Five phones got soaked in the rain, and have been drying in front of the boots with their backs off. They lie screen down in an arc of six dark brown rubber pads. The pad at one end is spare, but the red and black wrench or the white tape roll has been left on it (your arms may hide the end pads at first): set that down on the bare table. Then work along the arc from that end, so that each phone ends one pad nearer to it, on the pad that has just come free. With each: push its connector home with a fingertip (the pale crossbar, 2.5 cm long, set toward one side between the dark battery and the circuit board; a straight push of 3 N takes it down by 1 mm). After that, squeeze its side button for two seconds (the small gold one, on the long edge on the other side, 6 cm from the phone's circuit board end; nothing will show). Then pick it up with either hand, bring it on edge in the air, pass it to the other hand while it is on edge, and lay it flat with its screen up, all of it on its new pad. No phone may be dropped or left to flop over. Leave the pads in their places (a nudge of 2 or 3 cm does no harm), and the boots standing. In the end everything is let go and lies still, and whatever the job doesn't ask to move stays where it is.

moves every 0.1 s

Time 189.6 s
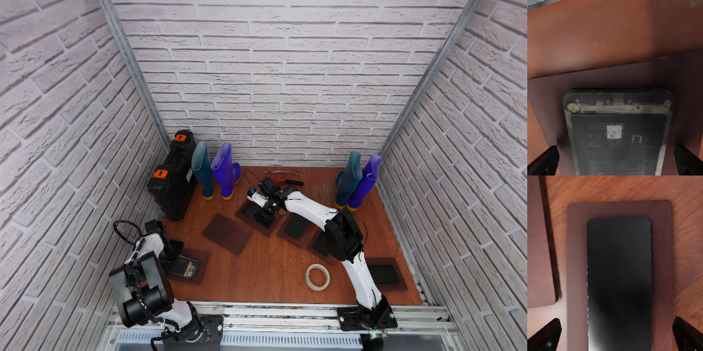C550 R502719377466591522554500584092 L409731321491600503524500597093

hold
hold
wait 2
L500494500
L500488500
L499487501
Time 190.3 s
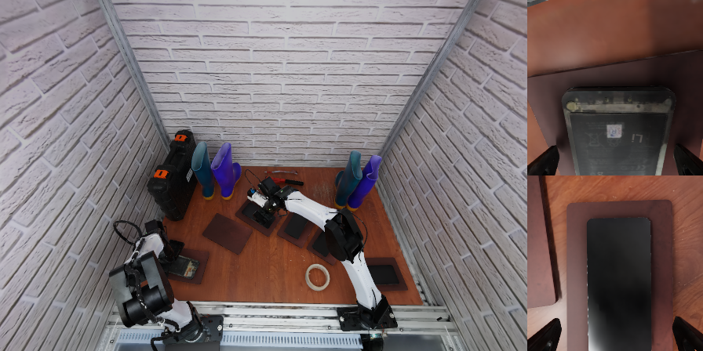C550 R502719377466591522554500584092 L409731321492600502524500597093

L497487502500501501500
L496491503
L497495502
L497498502
L497501502
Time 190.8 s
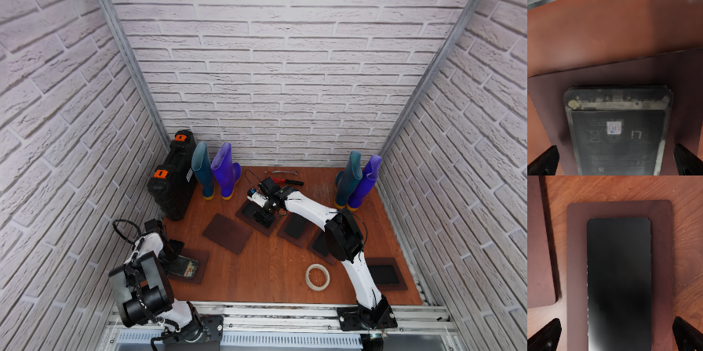C550 R502719377466591522554500584092 L409730321492600502525500597093

L497504502
L498506501
L498505499
L499503499
hold
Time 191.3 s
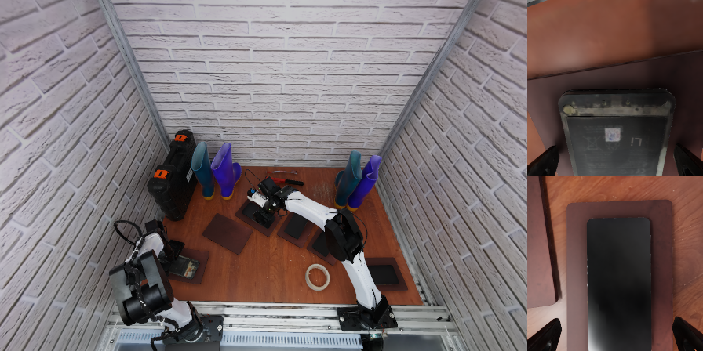C550 R502719377466591522554500584092 L409732321492600502526500597093

hold
hold
hold
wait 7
L499499500500500501467
L499499500500499501467
